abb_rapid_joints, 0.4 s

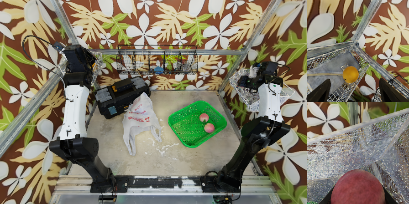R joints -24 124 136 -53 -4 -3, 529 -534 293, 71 -26 -65, -34 -94 0, 53. L joints 8 104 124 -29 -23 -32, 503 441 482, 85 51 -14, 51 -72 48, 76. Camera -50 65 802, 63 0 -77, 0 -100 0
T_ROB_R: MoveAbsJ [-24.1,123.7,136.2,-52.8,-3.6,-3.2], vmax, fine, tool0;
T_ROB_R: g_MoveTo 53.4;
T_ROB_L: MoveAbsJ [7.8,103.7,123.6,-28.7,-22.8,-32.5], vmax, fine, tool0;
T_ROB_L: g_MoveTo 75.9;

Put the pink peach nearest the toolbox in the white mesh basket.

T_ROB_R: MoveAbsJ [-24.1,123.6,135.7,-52.7,-3.4,-3.2], vmax, fine, tool0;
T_ROB_R: g_MoveTo 12.7;
